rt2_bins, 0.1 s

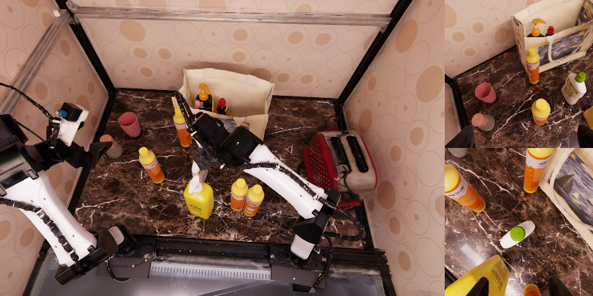R 253 35 294, 41 36 -84, 66 -75 0, 56. L 216 316 424, 77 -35 -53, -50 -86 -15, 95. Camera -119 -42 977, 50 3 -87, 6 -100 0

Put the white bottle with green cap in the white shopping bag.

0 130 129 111 127 129 128 103 128 128 128 128 128 128 0
